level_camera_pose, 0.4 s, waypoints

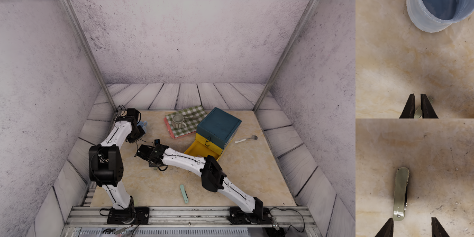R -113 833 399, -6 92 39, 99 2 11, 47. L -245 775 517, 0 97 25, 80 -15 58, 6. Camera 903, 0 75 66, 100 0 0
R472708350494592539599502511047 L439694379500597525580485558006

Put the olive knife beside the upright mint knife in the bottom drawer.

R467709348492591542600508501047
